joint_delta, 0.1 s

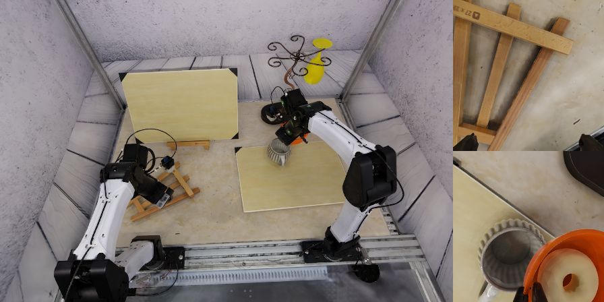R joints 18 102 87 -54 3 -23, 398 -187 157, 37 5 -93, 60 -78 19, 6. L joints 0 60 51 -69 8 34, 191 279 142, 21 -16 -96, -58 -81 1, 80. Camera -149 44 891, 56 0 -83, -4 -100 -2

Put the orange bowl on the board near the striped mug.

R555431478481523543494 L500500500500500500499
